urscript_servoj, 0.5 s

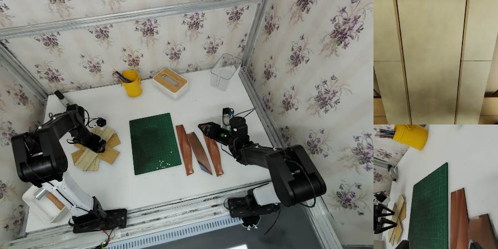R joints 12 84 22 35 -32 49, 326 -139 111, 63 68 -38, 10 -56 -82, 47. L joints 12 110 69 -49 0 42, 325 374 21, -1 0 -100, -51 -86 0, 89. Camera -96 -36 877, 50 -3 -86, -9 -100 -1
servoj([0.2066, 1.4741, 0.3864, 0.6128, -0.5554, 0.8510]) # right
rq_move(121) # right
servoj([0.2100, 1.9258, 1.2063, -0.8577, -0.0041, 0.7411]) # left
rq_move(0) # left

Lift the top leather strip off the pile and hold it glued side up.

servoj([0.3067, 1.8132, 0.4693, 1.1080, -0.8371, 1.2775]) # right
rq_move(158) # right
